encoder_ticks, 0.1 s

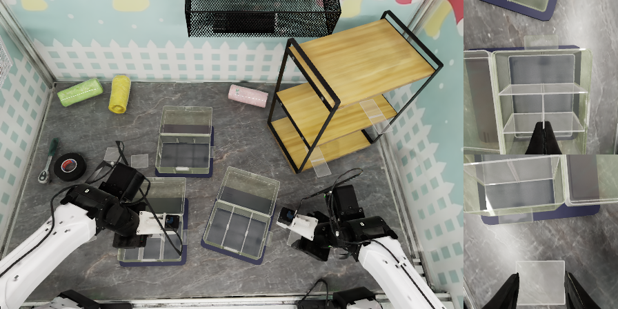R joints 9 62 33 -48 -21 -55, 180 -215 66, 17 38 -91, 92 -40 0, 47. L joints -25 76 50 -57 15 67, 189 173 84, -1 -26 -96, -100 2 0, 1. Camera -5 -3 863, 47 -5 -88, -2 -100 4
2150,2750,2428,1505,1812,1424,47,1760,2915,2614,1397,2215,2807,1

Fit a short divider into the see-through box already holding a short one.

2150,2750,2428,1505,1812,1424,42,1762,2926,2575,1448,2215,2809,0
